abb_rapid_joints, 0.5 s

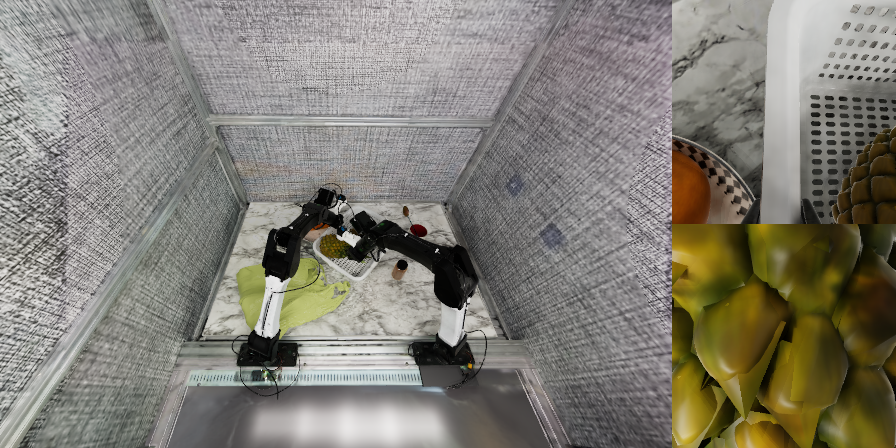R joints 38 112 91 -48 -11 -12, 338 2 112, 17 36 -92, 80 -60 -9, 23. L joints -20 134 115 -34 18 10, 535 49 96, 41 -48 -77, -62 -77 15, 19. Camera -132 79 882, 64 -1 -77, -1 -100 1
T_ROB_R: MoveAbsJ [37.8,111.7,90.8,-47.5,-11.4,-12.4], vmax, fine, tool0;
T_ROB_R: g_MoveTo 23.3;
T_ROB_L: MoveAbsJ [-20.1,134.4,114.7,-34.3,17.8,9.6], vmax, fine, tool0;
T_ROB_L: g_MoveTo 19.3;

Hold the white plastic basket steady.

T_ROB_R: MoveAbsJ [41.4,105.3,103.1,-69.9,1.1,-32.5], vmax, fine, tool0;
T_ROB_R: g_MoveTo 12.3;
T_ROB_L: MoveAbsJ [-20.1,134.4,114.8,-34.5,17.8,9.5], vmax, fine, tool0;
T_ROB_L: g_MoveTo 16.1;
